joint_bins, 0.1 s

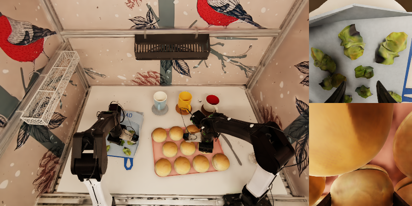R joints 27 103 64 -53 7 -45, 274 -189 37, 0 -12 -99, 95 -31 3, 70. L joints -6 111 74 -49 1 106, 359 268 37, 4 -1 -100, -93 37 -4, 49. Camera -74 108 897, 61 -5 -79, -10 -99 -1

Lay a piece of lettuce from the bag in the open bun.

128 127 129 127 127 127 187 128 128 127 129 128 128 134
